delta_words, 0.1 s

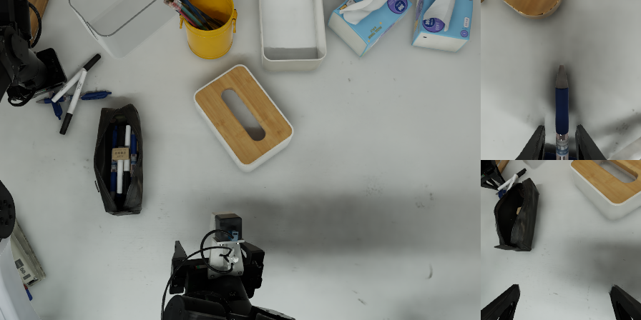R -35 743 36, -28 68 68, 95 28 11, 88. L -360 854 351, -8 98 17, 92 0 39, 28. Camera 868, 2 97 23, 100 -2 0

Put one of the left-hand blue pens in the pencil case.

R right 0 tipaway 0 open 1 L right 1 down 5 near 1 tipaway 0 close 3
